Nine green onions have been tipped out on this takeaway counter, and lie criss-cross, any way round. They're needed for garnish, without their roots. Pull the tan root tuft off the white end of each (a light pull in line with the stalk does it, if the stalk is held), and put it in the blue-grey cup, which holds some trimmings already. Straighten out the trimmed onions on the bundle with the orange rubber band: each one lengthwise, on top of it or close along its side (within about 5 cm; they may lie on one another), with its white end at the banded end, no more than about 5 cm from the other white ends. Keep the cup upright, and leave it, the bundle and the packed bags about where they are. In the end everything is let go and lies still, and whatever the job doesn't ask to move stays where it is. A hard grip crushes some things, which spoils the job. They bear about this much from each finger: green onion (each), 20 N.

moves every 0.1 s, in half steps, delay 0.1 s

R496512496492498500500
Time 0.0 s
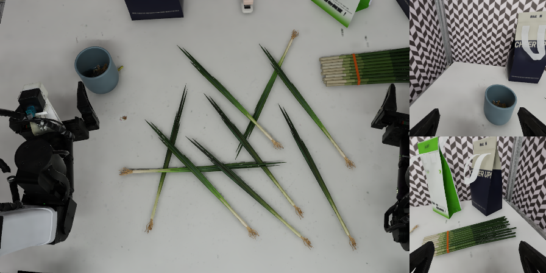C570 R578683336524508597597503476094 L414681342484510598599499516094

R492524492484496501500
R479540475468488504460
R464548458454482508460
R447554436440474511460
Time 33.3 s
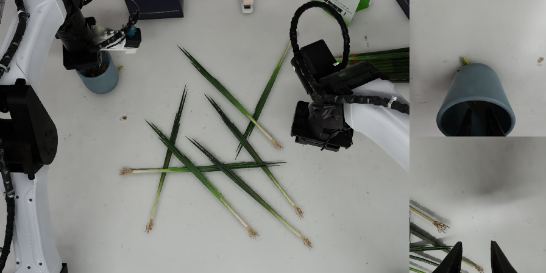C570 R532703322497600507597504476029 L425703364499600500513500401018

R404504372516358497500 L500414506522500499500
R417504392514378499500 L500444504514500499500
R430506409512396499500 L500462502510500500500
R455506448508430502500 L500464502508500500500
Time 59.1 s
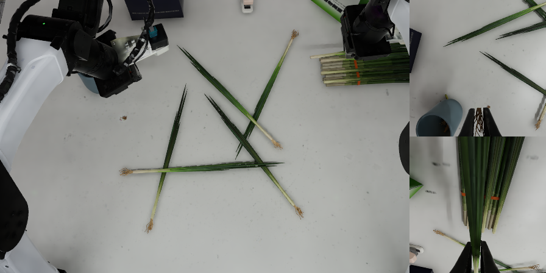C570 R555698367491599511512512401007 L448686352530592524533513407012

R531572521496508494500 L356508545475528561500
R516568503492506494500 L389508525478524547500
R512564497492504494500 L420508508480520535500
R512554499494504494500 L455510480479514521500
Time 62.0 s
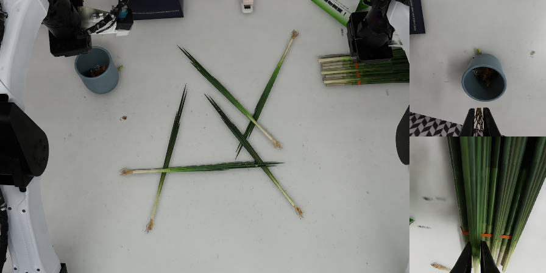C570 R560710370496600508508508401007 L424686366500599513514513402012

R500500498500500500510 L502514502498500500500
R500498498500500502507 L502542500492500500500
R500494502 L500572498484500501500
R498476502506500502500 L502594496478500501500
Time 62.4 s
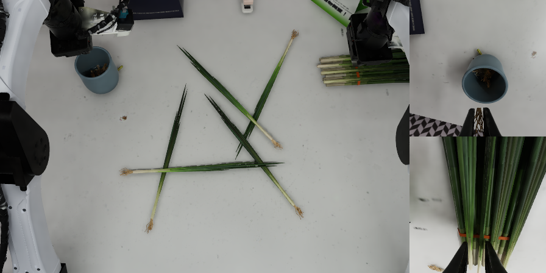C570 R560710369496600507508507401016 L425688366500599512514512402012

R498460502510500502500 L502604492474500501500
R492446502512494501500 L500578492480500501500
R488432507516490501500 L500546494488500501500
R462446492512462501513 L500512498496500500506
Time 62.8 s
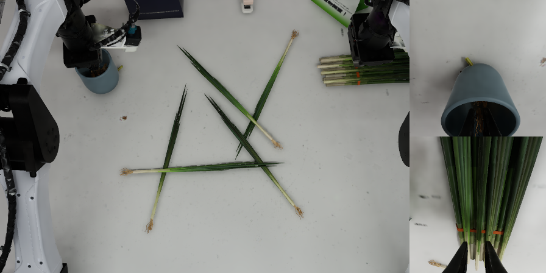C570 R560707368496600508508508401017 L425704365499600499514500401012

R439468473506438498513 L500496500500500500506
R404488453502404496507 L502496498
R377498444500380494500 L500500496
R367498446502364492500 L500494494500500500500
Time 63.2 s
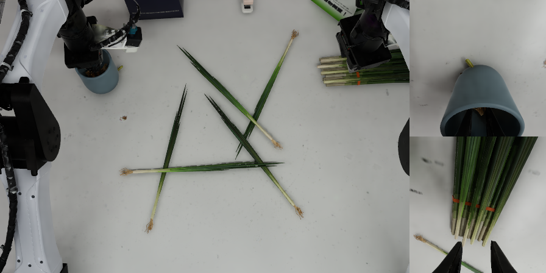C570 R552703362495600506536507407029 L425704366499600499514500401017

R370494452504356492500 L500488496
R376492456506354492500 L500458496508500500500
R380494458508354492500 L500430496516500497500
R386496459508354490500 L500402496522500497500
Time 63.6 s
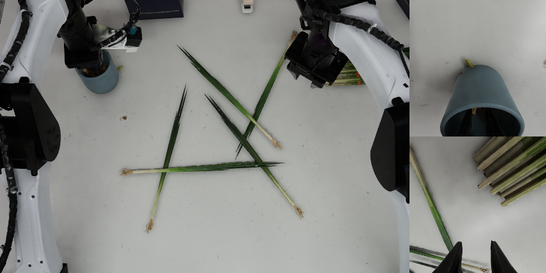C570 R529704353495600502588505452029 L424704366499600500514500401017

R384498463510352490500 L502376498528500497500
R387498473512356489500 L502390502526500497500
R389506481512360491500 L502418498520500499500
R413520488508386492500 L502450496512500499500
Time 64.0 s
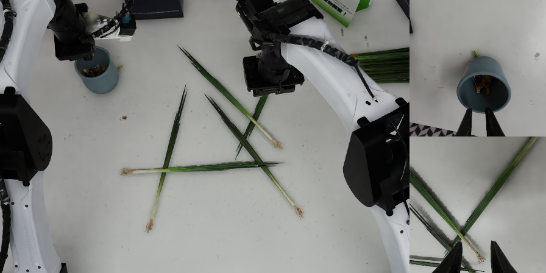C570 R510701347496600505598503522029 L424691366500600510514510401017

R437532491504408492500 L502466494506500500500
R470530497500442494500 L502470494
R486522503500464496500 L502470494
R494518506500480498500 L502470496506500500500
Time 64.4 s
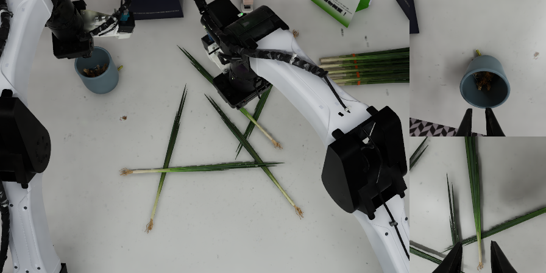C570 R500702344496600507580499560029 L424690366500599511514511402017

R494518506498488498500 L502470496506500500500
R494518506498492498500 L502470496506500500500
R494518506 L502474496
R498520500 L502484498
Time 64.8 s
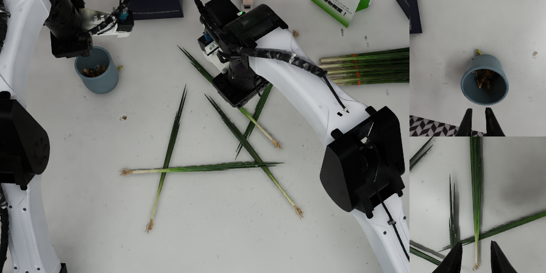C570 R499703345496600507576498565029 L424687366500599513514513402017

R500514500
R498504500 L502508500
L500508500
L500508500
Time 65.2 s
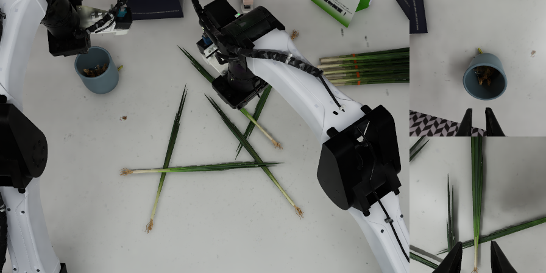C570 R499705345497600506575499566029 L424685366500599514514514402017

L500508500
L500508500
L500508500
L500508500
L500508500
L500506502
L500504502
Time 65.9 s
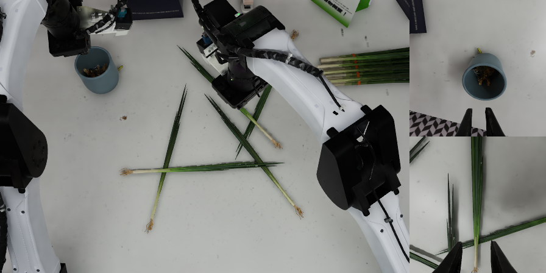C570 R499705345497600506575499566029 L424686365500599514514514402017

L500504502
L500504502
L500504502
L500504502
L498504502
L498504502
L500504502
L500504502
L500504502
R500508500
R500516500498502500500
R500540498494504496500
R502564496488506493500
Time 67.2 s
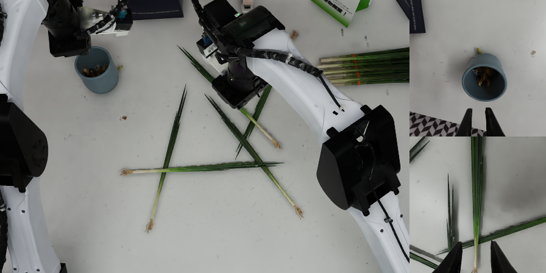C570 R499705345497600506575499566029 L424686366500599513514513402017

R502570496488506493500
R502558498492506494500
R502532500496504496500
R498518502
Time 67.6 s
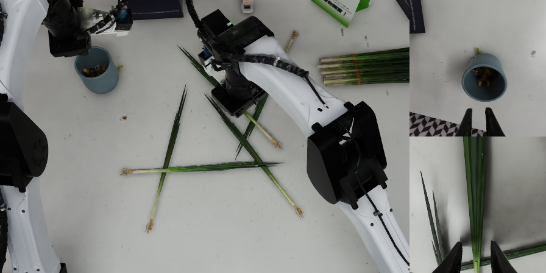C570 R500716344501600499577500564029 L424686366500599513514513402017

R498516504498502500500
R498518502
R500518502498502500479 L502498500502500498500
R500520498498502498479 L504498500
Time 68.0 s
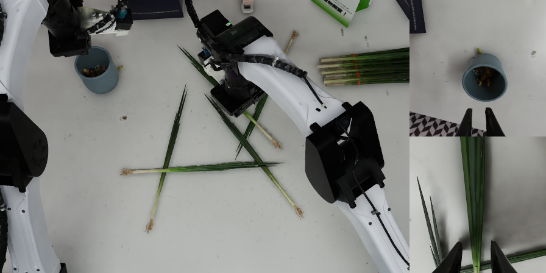C570 R499716345501600500577500564024 L424686366500599514514514402017

R500518496498502498490 L528498491503496486540
R502516496 L549496478505492476540
R502488498502502502500 L588490446510482455522
R502460498506500504500 L623464426519474439500
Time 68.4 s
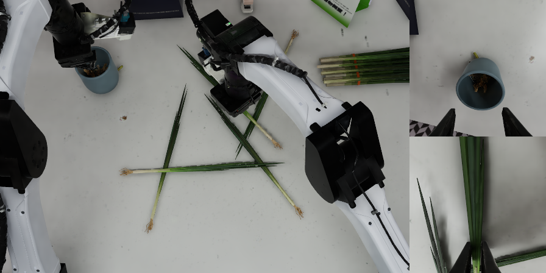C570 R499716345501600500577499564008 L426691363504599511518510402057

R502432498510506506500 L650440413531466428500
R502404500514510509500 L660432420538460422500
R512396493514538507500 L660440422542454420500
R519398485512562505500 L657446424544450420500
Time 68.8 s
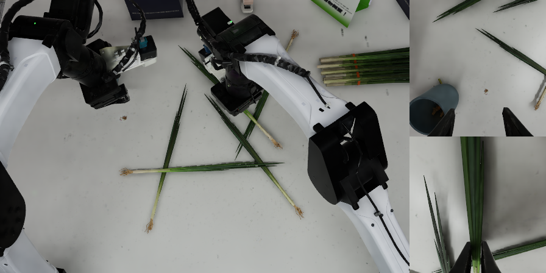C570 R499714345500600501578499563008 L443689346525595517533509406058

R533412472506596502500 L651444429548444420500
R540424464502618500500 L647434433554438417500
R546428460500634500500 L637430437556432417500
R546424458500642500500 L627426438556426417500
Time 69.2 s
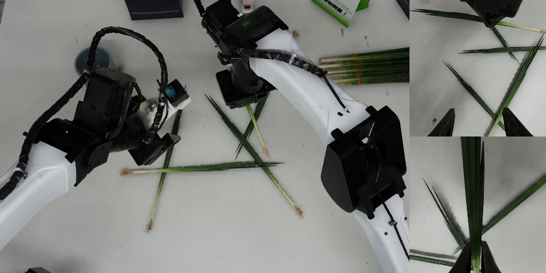C570 R502702342501600504597498523008 L469690322548577542557509419058

R540426464504630502500 L610434447547432426500
R537430470504616502500 L590442454537442432500
R529446479504584500500 L556456493526452449500
R523460487504558500500 L533476522514462467500
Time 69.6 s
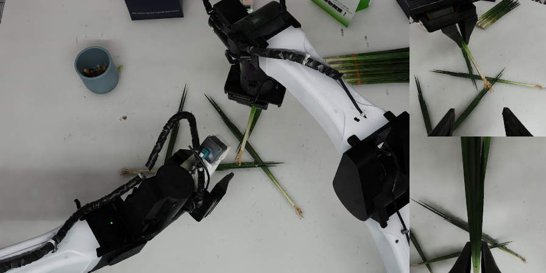C570 R506695338503600502594498465008 L490688305555555563573505431058

R518468491506534500500 L521492553507468484482
R514468495506518500500 L527496563504476492482
R514468495506510500500 L527484555506482492490
R512468495506506500500 L518476541508488492500
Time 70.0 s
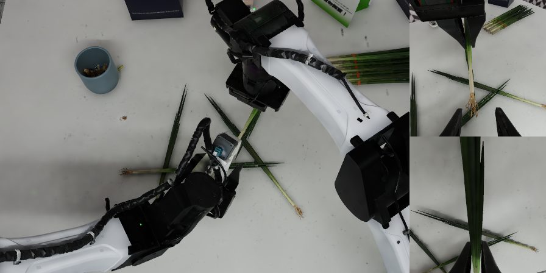C570 R507694337504600501586497449008 L495693310548554570581503442040

R512468495506504500500 L505474524510492492500
R512472497506502500500 L503472518510494492500
R510482498 L501474516508494492500
R506496498 L501474514508494492500
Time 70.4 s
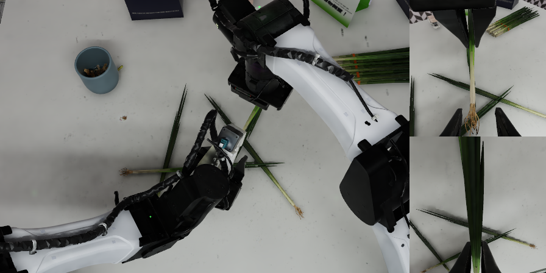C570 R508690337504600504585499447008 L496693313546553571583503444040

R502506498 L501474514508494492500
R500508498 L501476514508496492500
R498506500 L501478512508496494500
R498506500 L500482508506498494500
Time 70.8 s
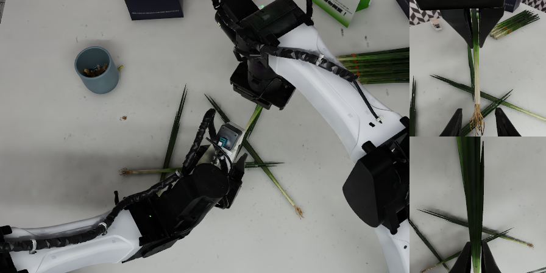C570 R509690336504600504585499447008 L496692314546551572584502445040

R498504500 L502488504
R498504500 L502492500
R498504500 L500494500
R498504500
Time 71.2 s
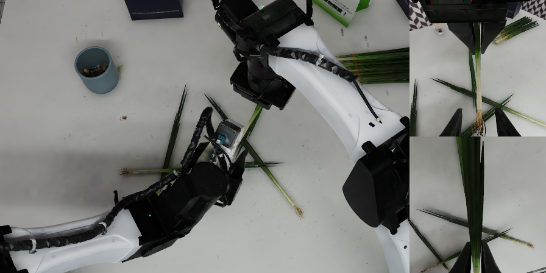C570 R509690336504600504585499447008 L496690315547549574584501446040

R498504500
R498504500
R500504502
R500504502
hold
R498504500
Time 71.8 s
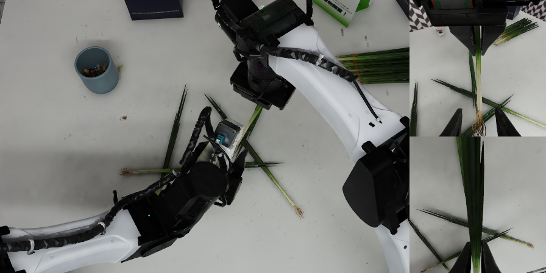C570 R509690336504600504585499447008 L496689315547548574584501446040

L500504498
L500504498
L500504498
L500504498
L500504498
L500504498
L500504498
L500504498
L500504498
L500504498
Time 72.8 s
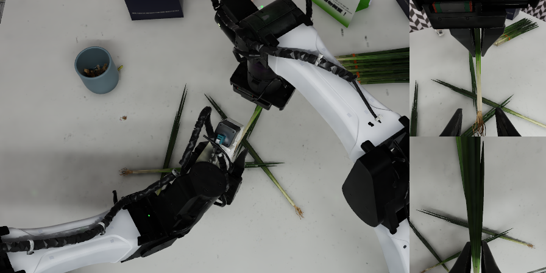C570 R509690336505600504585498447008 L496689315547548574584501446040

L500504498
L500504498498500502470
L500504498498500502470
L500502498498500502484
hold
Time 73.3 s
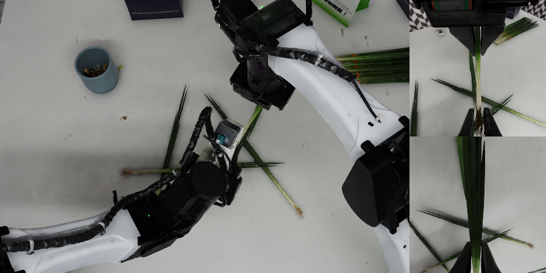C570 R509690336504600504585498447008 L496689315547549574584502446013

hold
hold
hold
hold
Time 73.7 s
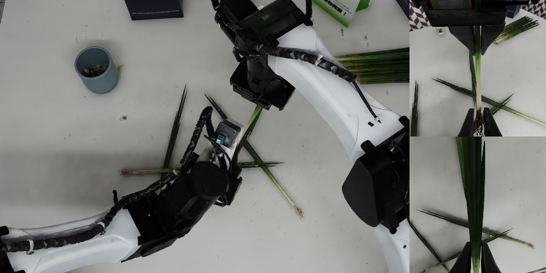C570 R509690336504600504585498447008 L496690315546549574584502446013

L498500500
R502500502
R506500508 L487500485
R511498516 L479502471
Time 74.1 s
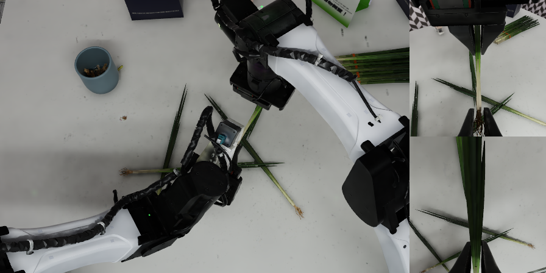C570 R509690336504600504585498447008 L496690315546550573584502446013

R517500525502504500500 L472506465498502500500
R526500535504506500500 L474514463494504504500
R556508545506522502500 L463524486480516511500
R579512552506536504500 L448530502469528518500
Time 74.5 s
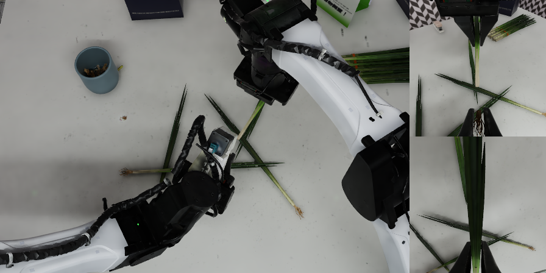C570 R511691339503600503583499445008 L493689310548551572583502444013

R615522567508556504500 L412528534457540530500
R642520575508570506500 L390518551452550538500
R652518581512578505500 L381504564452560544500
R652516583514582505500 L379506560452568548500
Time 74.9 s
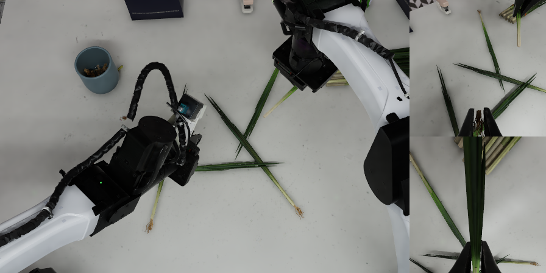C570 R531696350504600503565500424008 L476688323544568559579502439013

R644526577512580505500 L376524554451574558500
R640536575508580504500 L372534548451576562500
R611536571510568504500 L370528548455576564500
R589530564512556503500 L366520552459574564500
